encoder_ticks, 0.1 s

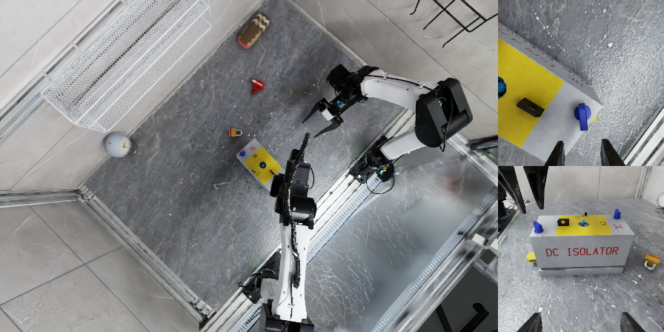R joints -11 97 50 -56 -76 -105, 264 -194 133, 13 96 -24, 99 -13 2, 61. L joints -55 96 84 -64 0 4, 206 7 161, 13 -21 -97, -86 -52 -1, 29. Camera 289 91 928, 5 -5 -100, -73 -68 0
1918,3154,2614,1407,1185,855,61,1426,3142,3007,1325,2052,2092,29

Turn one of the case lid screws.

1919,3149,2609,1417,1187,869,60,1425,3142,3008,1335,2056,2092,28
